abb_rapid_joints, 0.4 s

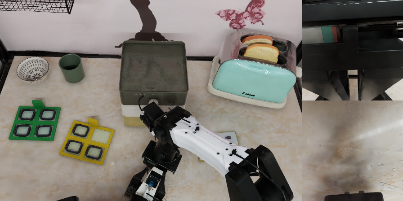R joints 38 121 92 -65 -18 63, 270 -24 48, -24 22 -95, -44 -89 -9, 13. L joints -66 113 30 60 -40 -6, 261 -21 55, 88 -39 -28, -44 -89 -15, 49. Camera 5 0 867, 54 -1 -84, 1 -100 2
T_ROB_R: MoveAbsJ [38.1,120.8,92.0,-64.6,-18.2,62.7], vmax, fine, tool0;
T_ROB_R: g_MoveTo 12.9;
T_ROB_L: MoveAbsJ [-66.0,112.7,30.4,60.5,-40.3,-6.4], vmax, fine, tool0;
T_ROB_L: g_MoveTo 49.2;

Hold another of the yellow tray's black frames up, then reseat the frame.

T_ROB_R: MoveAbsJ [36.5,124.3,91.2,-60.8,-15.7,61.2], vmax, fine, tool0;
T_ROB_R: g_MoveTo 0.0;
T_ROB_L: MoveAbsJ [-66.5,108.4,29.8,61.5,-40.8,-6.7], vmax, fine, tool0;
T_ROB_L: g_MoveTo 34.0;
